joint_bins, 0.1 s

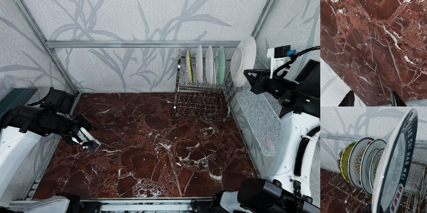R joints -32 84 101 -36 -56 -10, 388 -386 467, 89 41 -18, 40 -91 -9, 6. L joints -11 73 84 -79 9 118, 249 228 265, 31 -22 -92, -68 62 -38, 40. Camera -49 -59 799, 64 0 -77, 0 -100 0

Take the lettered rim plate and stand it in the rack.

132 138 139 124 133 128 0 128 128 128 128 128 128 109
